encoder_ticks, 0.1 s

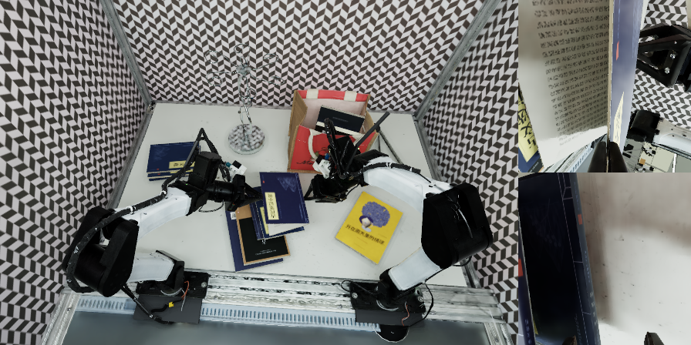R joints 25 91 60 -43 -26 20, 260 -96 90, 1 50 -87, 15 -86 -49, 37. L joints -22 72 32 -2 50 -58, 229 71 138, 14 -89 -43, 13 -41 90, 0. Camera -170 45 867, 55 3 -83, 6 -100 0
2337,3085,2728,1556,1747,2277,37,1793,2864,2411,2027,2615,1391,0

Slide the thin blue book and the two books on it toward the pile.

2337,3085,2728,1556,1747,2277,36,1767,2902,2374,2118,2578,1367,0
